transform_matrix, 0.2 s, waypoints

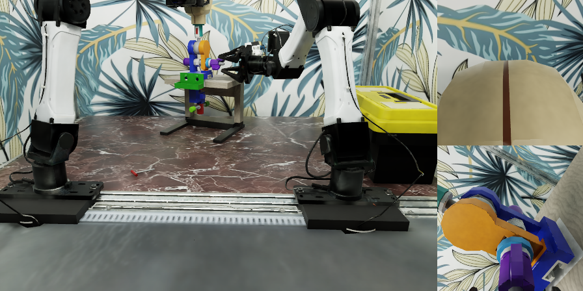R 467 -44 241, 37 93 0, 43 -17 -89, 48. L 494 41 424, 90 -40 -19, -41 -91 0, 72. Camera -658 -73 354, 95 4 -32, 4 -100 0
right matrix: 0.825 0.430 0.368 0.467 -0.328 -0.166 0.930 -0.044 0.461 -0.887 0.004 0.241; gripper: 0.048
left matrix: 0.173 -0.411 0.895 0.494 -0.073 -0.912 -0.405 0.041 0.982 0.005 -0.188 0.424; gripper: 0.072

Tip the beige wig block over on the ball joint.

right matrix: 0.828 0.420 0.370 0.469 -0.330 -0.168 0.929 -0.041 0.453 -0.892 -0.001 0.239
left matrix: 0.173 -0.410 0.896 0.494 -0.073 -0.912 -0.403 0.041 0.982 0.005 -0.188 0.424; gripper: 0.068
